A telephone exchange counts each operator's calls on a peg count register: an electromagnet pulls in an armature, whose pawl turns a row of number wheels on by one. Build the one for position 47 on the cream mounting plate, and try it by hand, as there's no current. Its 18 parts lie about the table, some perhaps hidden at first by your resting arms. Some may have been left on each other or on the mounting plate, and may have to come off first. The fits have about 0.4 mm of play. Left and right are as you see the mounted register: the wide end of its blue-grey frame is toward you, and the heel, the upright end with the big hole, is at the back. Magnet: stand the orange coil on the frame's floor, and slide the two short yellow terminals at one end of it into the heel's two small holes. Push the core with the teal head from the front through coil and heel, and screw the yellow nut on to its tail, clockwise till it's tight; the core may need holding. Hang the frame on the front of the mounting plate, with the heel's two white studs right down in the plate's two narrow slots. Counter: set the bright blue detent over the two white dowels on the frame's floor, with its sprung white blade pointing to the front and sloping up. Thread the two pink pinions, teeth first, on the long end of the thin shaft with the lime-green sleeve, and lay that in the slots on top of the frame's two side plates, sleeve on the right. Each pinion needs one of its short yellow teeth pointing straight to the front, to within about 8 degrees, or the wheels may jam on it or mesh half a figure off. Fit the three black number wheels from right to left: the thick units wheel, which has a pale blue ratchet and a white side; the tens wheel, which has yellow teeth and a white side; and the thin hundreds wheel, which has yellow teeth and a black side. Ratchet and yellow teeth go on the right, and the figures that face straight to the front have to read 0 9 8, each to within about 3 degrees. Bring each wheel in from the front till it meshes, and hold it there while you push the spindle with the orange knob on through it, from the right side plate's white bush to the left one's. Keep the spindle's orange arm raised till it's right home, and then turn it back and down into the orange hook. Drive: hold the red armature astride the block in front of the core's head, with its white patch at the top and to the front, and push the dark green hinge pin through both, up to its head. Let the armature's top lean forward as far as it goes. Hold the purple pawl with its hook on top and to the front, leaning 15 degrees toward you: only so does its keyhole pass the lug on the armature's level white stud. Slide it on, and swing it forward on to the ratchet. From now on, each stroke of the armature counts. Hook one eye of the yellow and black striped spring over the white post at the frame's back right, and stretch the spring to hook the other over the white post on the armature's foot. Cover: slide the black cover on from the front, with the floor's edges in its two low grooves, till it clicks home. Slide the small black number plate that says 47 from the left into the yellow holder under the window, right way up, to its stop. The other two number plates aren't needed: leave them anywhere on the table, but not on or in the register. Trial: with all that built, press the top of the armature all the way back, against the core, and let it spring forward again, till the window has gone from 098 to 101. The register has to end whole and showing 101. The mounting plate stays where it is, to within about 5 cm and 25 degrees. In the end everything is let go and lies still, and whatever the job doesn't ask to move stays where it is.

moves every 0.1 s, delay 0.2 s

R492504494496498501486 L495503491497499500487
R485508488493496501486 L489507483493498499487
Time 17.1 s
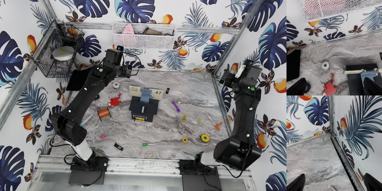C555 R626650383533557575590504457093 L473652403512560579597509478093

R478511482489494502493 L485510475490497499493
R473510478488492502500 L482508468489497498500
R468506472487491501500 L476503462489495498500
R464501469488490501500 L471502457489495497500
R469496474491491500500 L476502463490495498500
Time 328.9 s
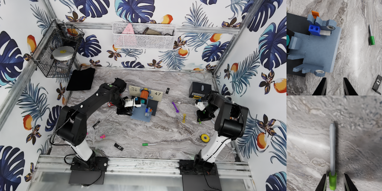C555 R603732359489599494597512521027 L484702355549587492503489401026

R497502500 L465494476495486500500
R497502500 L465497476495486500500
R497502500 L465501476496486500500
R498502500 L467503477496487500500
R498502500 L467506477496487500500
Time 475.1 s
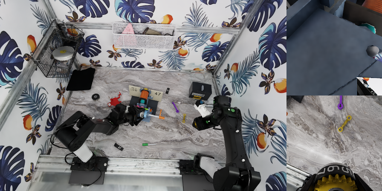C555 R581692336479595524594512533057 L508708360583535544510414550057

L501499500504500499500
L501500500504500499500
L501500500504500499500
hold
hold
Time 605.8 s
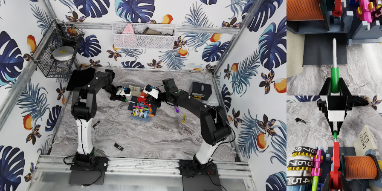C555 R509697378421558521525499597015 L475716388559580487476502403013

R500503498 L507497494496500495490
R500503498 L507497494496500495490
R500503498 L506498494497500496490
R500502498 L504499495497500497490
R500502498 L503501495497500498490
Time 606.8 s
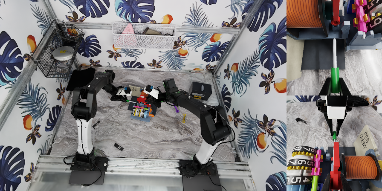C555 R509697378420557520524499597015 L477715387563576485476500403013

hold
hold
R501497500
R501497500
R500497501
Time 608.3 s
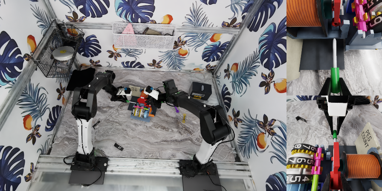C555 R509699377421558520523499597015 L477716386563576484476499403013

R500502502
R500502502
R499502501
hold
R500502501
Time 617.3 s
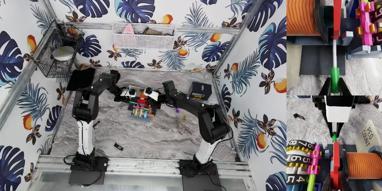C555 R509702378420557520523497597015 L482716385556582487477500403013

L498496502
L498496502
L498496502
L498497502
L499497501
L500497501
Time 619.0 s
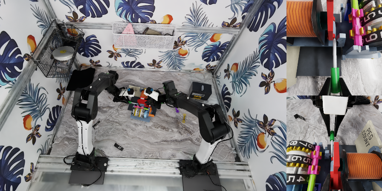C555 R510702378420557520523497597015 L481713384563576484478498403013

L484509506503501508490
L486510505502501508490
L488512503502501509490
L489512503502501509490
L490513503502501509490
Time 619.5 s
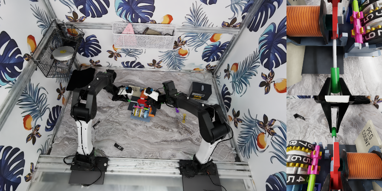C555 R510702378421557521523497597015 L479712385564575486478500402013

L490513503502501509490
L490512503501501509490
L490512503501501509490
L490512503501501509490
L491513501500500508490
L492511500500500507490
L495508499500500505490
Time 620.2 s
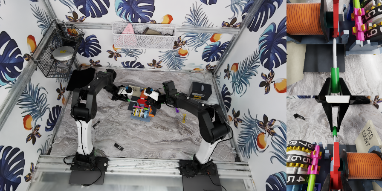C555 R510702378421557521523497597015 L478713386561578487477501403013

L497505499
L499503499
L500502499
L501501499
L501501498
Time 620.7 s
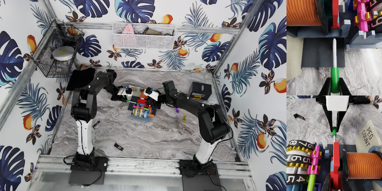C555 R510702378421557521523497597015 L476715387557581487477501403013

L501501499
L501501499
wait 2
L504499499499500497490
L507498499499500496490
L509498499499500494490
L511497498499500493490
L511497498499500493490
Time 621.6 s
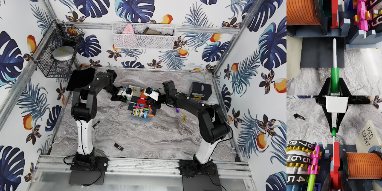C555 R510702378421557521523497597015 L477715386558580487477500403013

L511496499499501493490
L510496499499501494490
L508496499499500496490
L507495500499500496490
L506495500500500497490
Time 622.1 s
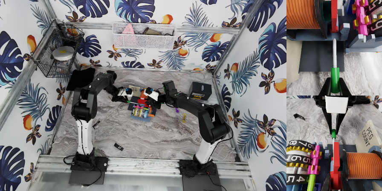C555 R510702378421557521523497597015 L478716386561578485477500403013

L506495500500500497490
L506495500
L505495500
L503496500
L501497501
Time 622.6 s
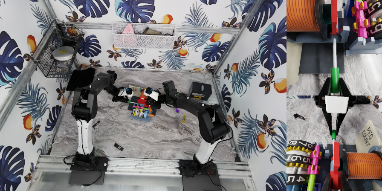C555 R510702378421557521523497597015 L479715385563576485477500403013

L500498501
L500498501
L500498501
L500498501
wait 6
L501498501
L503498501
L505498501
L505498500
L506499500
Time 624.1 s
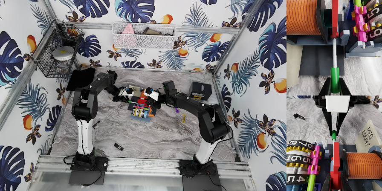C555 R510702378421557521523497597015 L481715385564576485477500403013

L507499500
L508499500
L508499499
L509498499
L509498499
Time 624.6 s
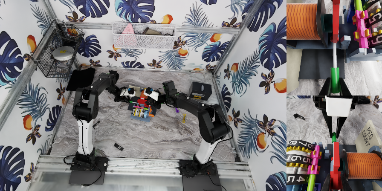C555 R510702378421557521523497597015 L483715385563576484477499403013

L506498499
L505498499
L505498499
L505498499
L505498499
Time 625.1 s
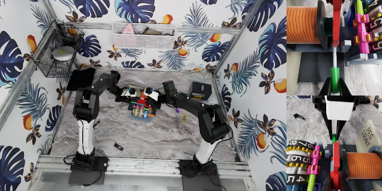C555 R510702378421557521523497597015 L484715384563576484477498403013

L505498499
L504498499
L504498499
L501498500
L497498501
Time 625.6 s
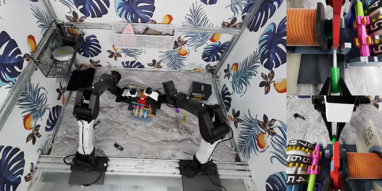C555 R509702378421557521523497597015 L486715384563576484476500403013

L496498501
L497498501
L498498500
L498498500
L498498500
L498498500
L498498500
L498498500
L501498500
L504498499
L507498499
L509498498
L511498498
L512498498
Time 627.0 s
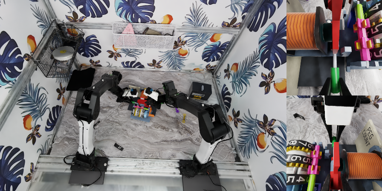C555 R509702378421557521523497597015 L486715384563576485477499403013

L515498498
L517498497
L517499498
L514499498
L511499499
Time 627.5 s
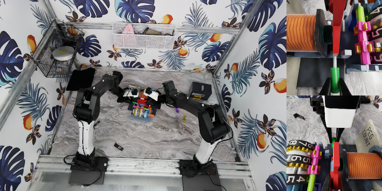C555 R509702378421557521523497597015 L488715383562577485478499402013

L510499499
L510499499
L510499499
L509499498
L508499498
L506499499
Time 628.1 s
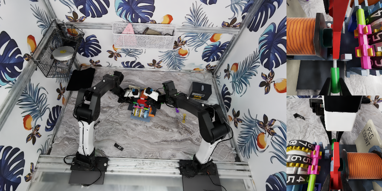C555 R509702378421557521523497597015 L489715383563577485478499402012

L502499500
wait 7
L502499499
L504499499
L506499499
L506499499
L508499499
L510499498
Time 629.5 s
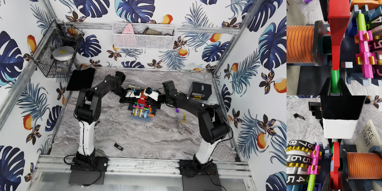C555 R509702378421557521523497597015 L491715383563577485477500403012

L509499498
L509499498
L508499498
L508499498
L508499498
L508499498
L508499498
L508499498
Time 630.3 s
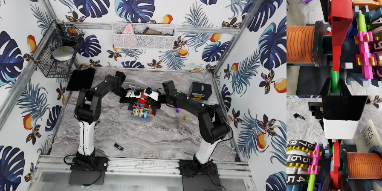C555 R509702378421557521523497597015 L491715383563577485478499402012

L507499498
L507499498
L507499498
L507499498
L507499499
L507499498
L507499499
L507499499
L507499499
L507499499
R500500500501501500514 L507499499
R500500500501500500507 L507499498
L507499499
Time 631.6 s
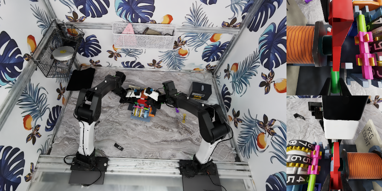C555 R510702378421557521523497597016 L491715383563577485478499402012

R501502500 L504499499
R502503498
R502504498
R502504498
R502504498
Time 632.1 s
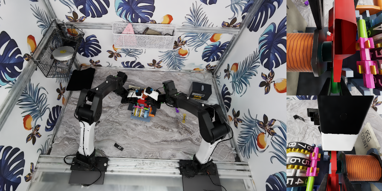C555 R509701378420556521523495597022 L493715382563577485478500403012

R502504498
R502503498
R502503498
R501502498
hold
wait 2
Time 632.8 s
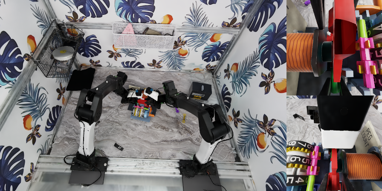C555 R509702378421557521523496597022 L493715382563577485477500403012

hold
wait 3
L501500499499500499514
L501500499499500499507
hold
L494507502501500505500
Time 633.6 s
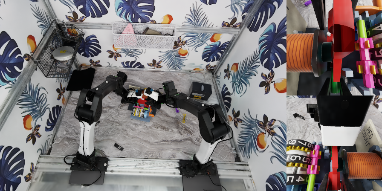C555 R510702378421557521523497597022 L495713382567573484476500403022

L494508503502500506500
L494508503501499506500
L494508503501499506500
L494508503501499506500
L494509502501499506500
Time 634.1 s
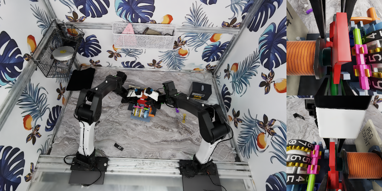C555 R510702378421557521523497597022 L495712382567572484476500403019

L495508501500499505500
L496507500500499504500
L498505500
L499504499
L500503499
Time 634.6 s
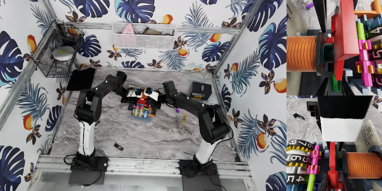C555 R510702378421557521523497597022 L493714383564576485477501403019

L500502499
L500502499
L500502499
L500502499
L500502499
L500502499
hold
L496498498499501500500
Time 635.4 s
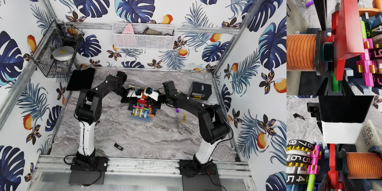C555 R510702378421557521523497597022 L493714382563576486477501403019

L492495497
R500500501 L487489497498501500500
L484483497
R498500497 L478475501
R497500493500501501500 L474468502
R496502489 L473463504
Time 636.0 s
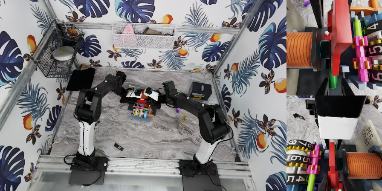C555 R510702378421557521523497597022 L490713382563576484476499403019

R497502489500501500500 L475462505501501499500
R503499492500501500500 L483472502
R509496494499501500500 L490483499500501499500
R516491494 L495492496
R520489493498500500500 L497494497
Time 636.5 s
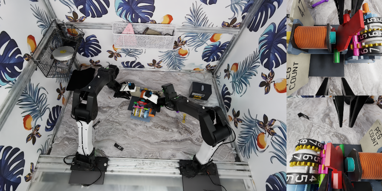C555 R509703373421557520522496597022 L483703385563576485477500403019

R518492492 L497494498
R516494494 L497494499
R513497495497498500500 L497494499
R512498496 L497494499
R511495497 L498494501
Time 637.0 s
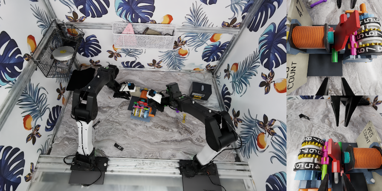C555 R514698371421557522523496597022 L483703385562576484477499403019

R510493498499499501500 L500494501
R509492499 L501494501
R508491499 L502495501
R507493499 L501496501
R505495500 L501497501
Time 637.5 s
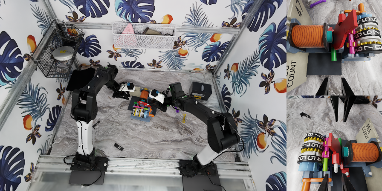C555 R518697370421558521524496597022 L482702384563576484477499403019

R503496501 L500498500
R502495501
R502495502
R502495502
R501495502
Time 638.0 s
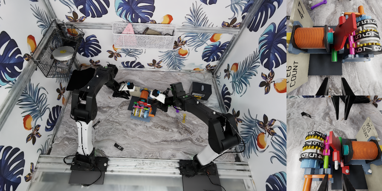C555 R519697370421558520523497597022 L482701385563576485477500403019

R499496502
R499497501
hold
hold
hold
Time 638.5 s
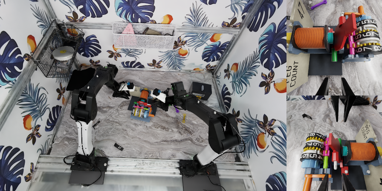C555 R519695370420557520522497597022 L482701385563576485477500403019

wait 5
R505504501497504497500
R511507501494506493500
R516508502491509490500
R519509503489511488500
R523510504487513486500
R526511505486515484500
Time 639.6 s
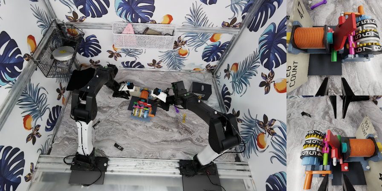C555 R522695371424562520527501596022 L482701385563576484477500403019

R529511506485517483500
R530513506484517482500
R531517506482518482500
R532519505482518481500
R532520504482518481500
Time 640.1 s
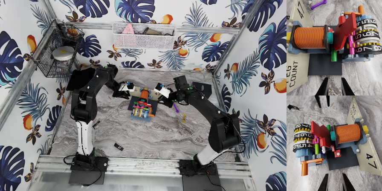C555 R530693375438575523542507590022 L482701385563576485477500403019

R533520504482517481500
R533521504483517481500
R533522504483517481500
R533524502483517481500
R533525503483517481500
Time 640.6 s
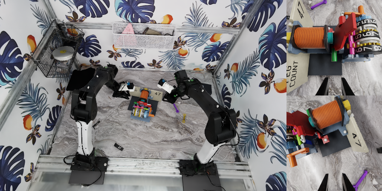C555 R540696379457588519560512579022 L482701385563576485477500403019

R533527502483518481500
R533528502483518481500
R533529502483517481500
R534530502484517480500
R534531501483517480500
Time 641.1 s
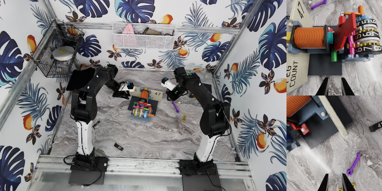C555 R549702383475596511576512564022 L482701385563576485477500403019

R534531499483517480500
R532530499484516481500
R529527497485514483500
R526523495487511485500
R521519495489509487500
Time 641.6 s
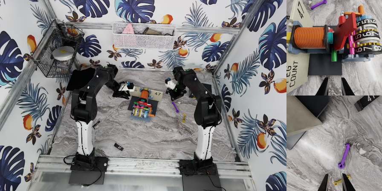C555 R558711387493600498587507548022 L482701385563576485477500403019

R518517494490507489500
R515515495491506490500
R514515495492505491500
R514515495492505491500
R514515495492505492500
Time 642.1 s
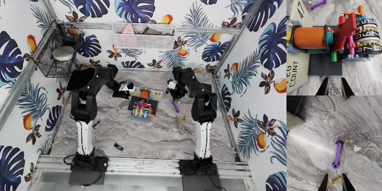C555 R562715389499600492591504541022 L482701385563576485477500403019

R513515495492505492500
R512513493493503493500
R510511491493502493500
R509509491494502494500
R508509491494501494500
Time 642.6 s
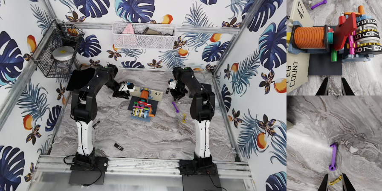C555 R564717390502599489593503537022 L482701385563576485477500403019

R508510492495501494500
R508510492495501494500
R506509493495501495500
R504506494496501497500
R502503496
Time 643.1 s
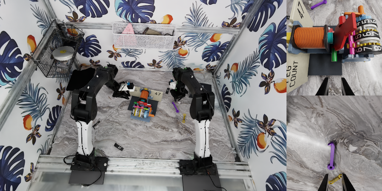C555 R565719389505599486593500536022 L482701385563576485477500403019

hold
hold
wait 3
R496509501502503500500
R493517503503506500500
R493520503503507501500
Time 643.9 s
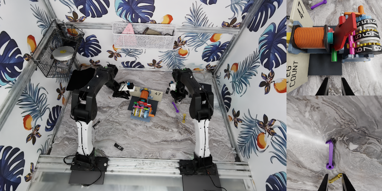C555 R566720388507598484594500535022 L482701385563576485477500403019

R493519503503505501500
R492517503503503501500
R493516501
R493514500
R494512500
